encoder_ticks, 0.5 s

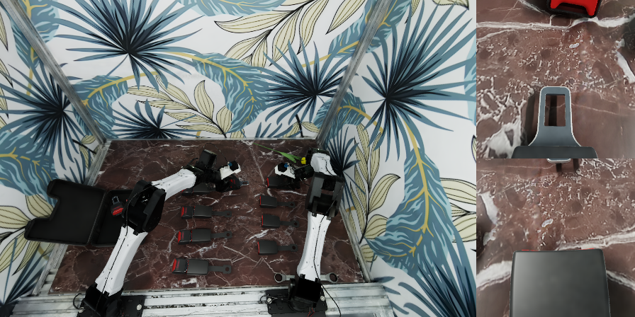R joints -17 148 123 -79 -48 -114, 461 -313 23, 5 76 -64, 100 -4 3, 49. L joints -32 146 113 -15 41 32, 461 -111 25, 7 -82 -57, -99 -13 7, 53. Camera -74 -72 894, 61 -6 -79, -4 -100 4
1850,3730,3443,1144,1497,753,49,1688,3714,3334,1881,2513,2418,53

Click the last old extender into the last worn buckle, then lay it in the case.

1883,3730,3436,1111,1445,750,7,1675,3683,3323,1912,2541,2423,12
